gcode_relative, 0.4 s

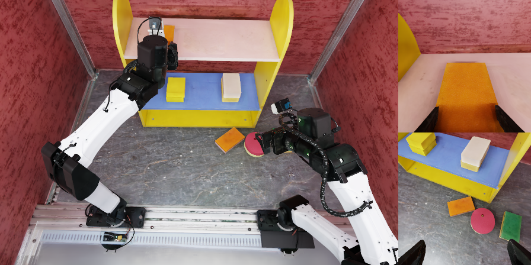R 211 -208 293, 70 33 -64, 43 -90 0, 90. L 433 140 425, 98 2 -20, 1 -100 -1, 57. Camera -191 22 923, 53 -1 -85, 2 -100 2

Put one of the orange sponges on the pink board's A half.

T1 G91 G1 X0.0 Y0.0 Z0.0 A0.0 B0.0 C0.0 S91.4
T2 G91 G1 X0.6 Y0.1 Z0.5 A-0.2 B0.2 C-0.2 S91.4
